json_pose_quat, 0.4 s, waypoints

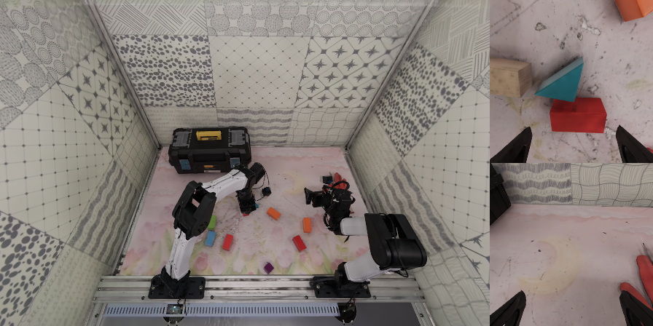R 382 -278 95, 90 17 -39, 16 -98 -6, 93. L 325 52 57, 4 -1 -100, -97 -24 -4, 82. Camera -117 61 903, 63 -1 -78, -1 -100 1
{"right": {"position": [0.382, -0.278, 0.095], "rotation": [0.069, -0.832, -0.053, -0.548], "gripper": 0.093}, "left": {"position": [0.325, 0.052, 0.057], "rotation": [0.008, -0.788, 0.616, -0.020], "gripper": 0.082}}

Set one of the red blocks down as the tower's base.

{"left": {"position": [0.317, 0.054, 0.055], "rotation": [0.003, -0.785, 0.620, 0.003], "gripper": 0.083}}
